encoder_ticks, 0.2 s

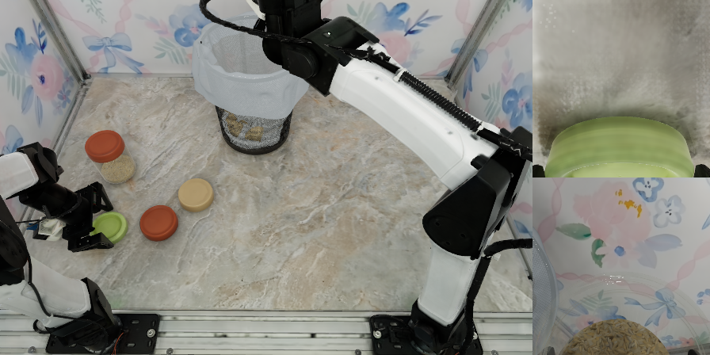R joints 44 107 115 -21 48 -52, 462 -41 414, 98 -9 -16, 9 -48 87, 78. L joints 26 87 45 -50 18 -78, 219 354 21, 10 -30 -95, 97 25 2, 93. Camera -121 -1 714, 56 0 -83, 1 -100 0
2545,3269,3360,1809,2596,1456,78,2349,3036,2555,1482,2250,1164,93

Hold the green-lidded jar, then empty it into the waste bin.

2522,3422,3525,1775,2595,1099,62,2342,3034,2546,1472,2241,1154,94
